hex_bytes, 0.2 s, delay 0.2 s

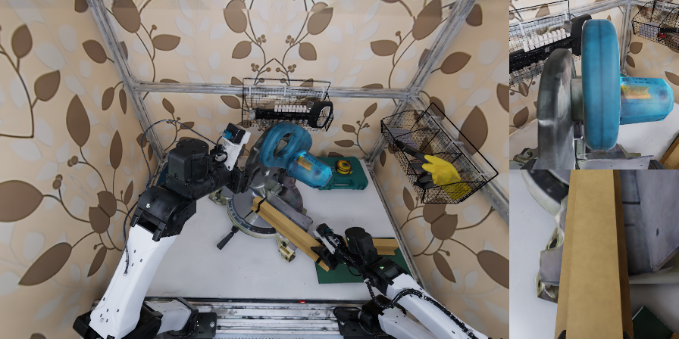R 239 792 313, -57 65 51, 68 1 73, 30. L -6 410 382, 66 27 70, 72 1 -69, 66. Camera 909, 1 76 65, 100 -2 0

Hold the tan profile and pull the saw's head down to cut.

7ED82A82E8037E2801E6183F81E8D87F5837804584
